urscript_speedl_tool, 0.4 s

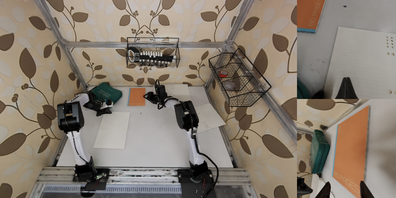R -22 821 695, -71 50 50, 61 79 9, 45. L -297 826 551, 68 73 6, 10 -1 -100, 0. Camera 884, -1 77 64, 100 1 0

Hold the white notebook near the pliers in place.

speedl(in_tool([-0.089, -0.058, -0.017, 0.03, -0.15, -0.41]), a=5) # right
rq_move(101) # right
speedl(in_tool([0.000, 0.000, 0.000, 0.00, 0.00, 0.00]), a=5) # left
rq_move(255) # left
